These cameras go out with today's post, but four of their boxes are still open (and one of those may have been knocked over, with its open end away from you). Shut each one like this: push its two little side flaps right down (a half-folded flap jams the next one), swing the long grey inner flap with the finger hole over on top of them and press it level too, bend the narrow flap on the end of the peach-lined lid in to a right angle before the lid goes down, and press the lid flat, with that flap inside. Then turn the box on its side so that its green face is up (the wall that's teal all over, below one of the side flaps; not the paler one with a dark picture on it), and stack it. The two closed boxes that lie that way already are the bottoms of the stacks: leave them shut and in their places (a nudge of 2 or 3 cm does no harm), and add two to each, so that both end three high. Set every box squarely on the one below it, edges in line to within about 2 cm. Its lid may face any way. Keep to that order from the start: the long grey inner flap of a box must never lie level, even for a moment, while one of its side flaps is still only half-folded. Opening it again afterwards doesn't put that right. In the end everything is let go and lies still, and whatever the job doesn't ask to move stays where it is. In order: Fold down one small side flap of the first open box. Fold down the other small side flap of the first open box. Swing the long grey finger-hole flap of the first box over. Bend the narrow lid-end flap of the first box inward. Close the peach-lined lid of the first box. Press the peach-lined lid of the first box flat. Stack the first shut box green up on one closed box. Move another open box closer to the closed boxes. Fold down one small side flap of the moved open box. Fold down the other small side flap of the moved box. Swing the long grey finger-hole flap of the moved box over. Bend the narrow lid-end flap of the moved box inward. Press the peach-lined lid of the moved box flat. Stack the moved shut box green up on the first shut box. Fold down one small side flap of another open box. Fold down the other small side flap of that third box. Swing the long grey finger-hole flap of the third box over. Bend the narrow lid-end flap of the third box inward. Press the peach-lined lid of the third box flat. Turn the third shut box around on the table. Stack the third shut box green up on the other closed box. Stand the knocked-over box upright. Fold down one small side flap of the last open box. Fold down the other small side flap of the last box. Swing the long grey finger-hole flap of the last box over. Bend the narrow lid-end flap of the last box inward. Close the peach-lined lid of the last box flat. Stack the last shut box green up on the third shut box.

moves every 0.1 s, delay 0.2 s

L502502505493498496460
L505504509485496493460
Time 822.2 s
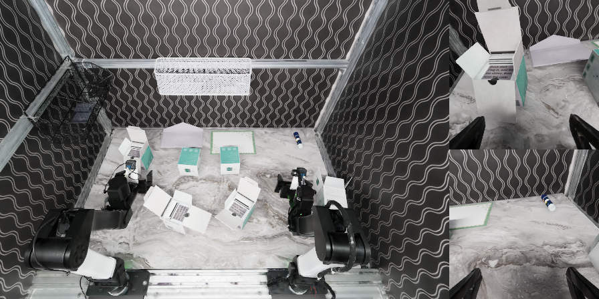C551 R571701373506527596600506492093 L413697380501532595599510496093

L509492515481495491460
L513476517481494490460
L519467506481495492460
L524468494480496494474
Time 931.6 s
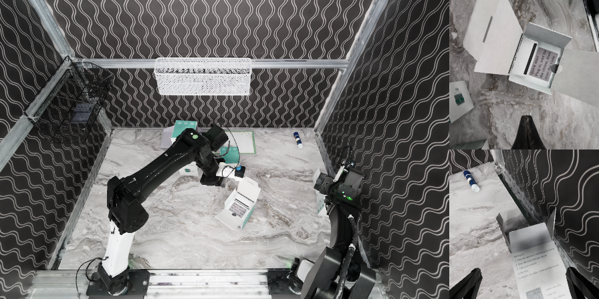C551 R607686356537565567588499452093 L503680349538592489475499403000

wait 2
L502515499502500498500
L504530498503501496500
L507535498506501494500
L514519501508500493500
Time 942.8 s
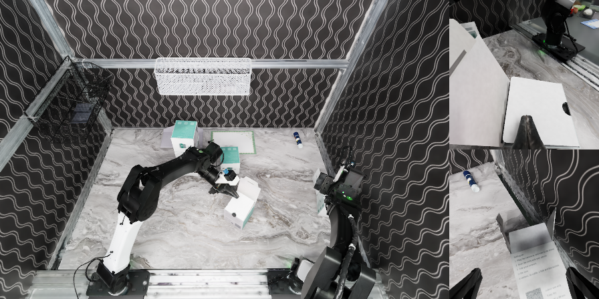C551 R607686356537565567588499452093 L517694345576542450445500417000

L496520493497500502500
L497513494498500502500
L497509493497500502500
L495500491496500504500
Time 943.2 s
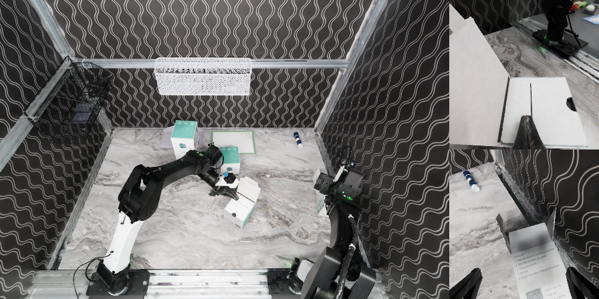C551 R607686356537565567588499452093 L517697345576542450445501417000

L493492488495500505500
L493468488494498506500
L494443489493495507500
L500433493492489508500
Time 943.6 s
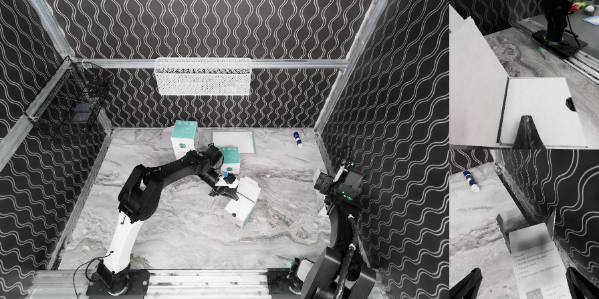C551 R607686356537565567588499452093 L517697345576542449445499417000

L506434496490483509500
L514442498487479512500
L522452503484476513500
L533468508483476515500
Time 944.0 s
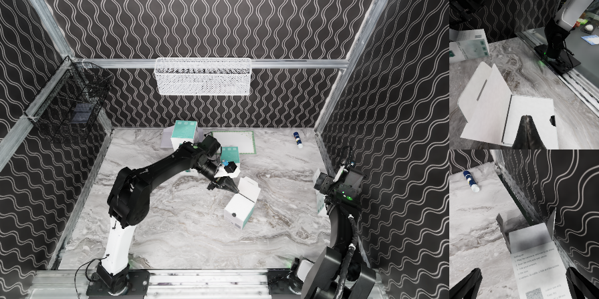C551 R607686356537565567588499452093 L517679345579542454454491412000

L540475515484476514500
L533482515489481511500
L535500519489483510500
L537517521488485511500
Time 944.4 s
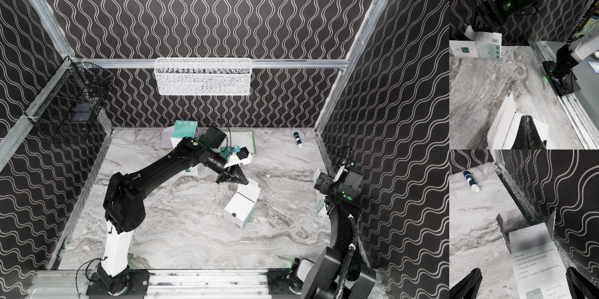C551 R607686356537565567588499452093 L525666347582544464473475407000

L543522523489485511500
L534517515492488509500
L517516506502494502500
L502516500510500495500
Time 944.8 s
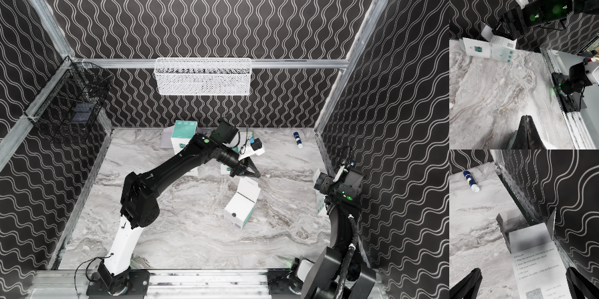C551 R607686356537565567588499452093 L536668354583547470487464408000

L494508493518501489500
L491489487526501483500
L490478485531500479500
L491481485533499477500
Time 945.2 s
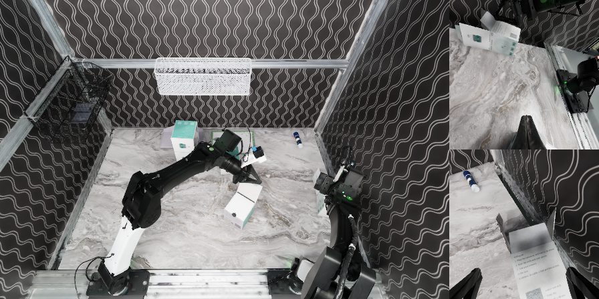C551 R607686356537565567588499452093 L536678352583548471488465407000

L497491491528499481500
L501499494522499486500
L505501499514498492500
L504504499507498498500
